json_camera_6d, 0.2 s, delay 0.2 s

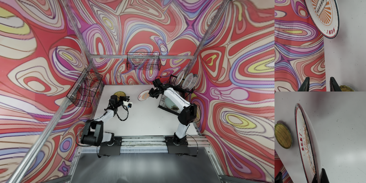R 136 43 850, -37 32 88, 77 63 9, 5. L -93 71 847, 66 -34 67, -3 88 48, 29. Camera 892, 0 -64 -77
{"right": {"position": [0.136, 0.043, 0.850], "rotation": [0.525, -0.707, 0.475, 0.769, 0.633, 0.093], "gripper": 0.005}, "left": {"position": [-0.093, 0.071, 0.847], "rotation": [0.749, 0.336, -0.571, -0.028, 0.877, 0.479], "gripper": 0.029}}

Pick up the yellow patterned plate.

{"right": {"position": [0.199, -0.018, 0.809], "rotation": [0.630, -0.749, 0.204, 0.757, 0.651, 0.050], "gripper": 0.000}, "left": {"position": [-0.136, 0.101, 0.903], "rotation": [0.952, 0.079, -0.295, 0.042, 0.923, 0.383], "gripper": 0.030}}
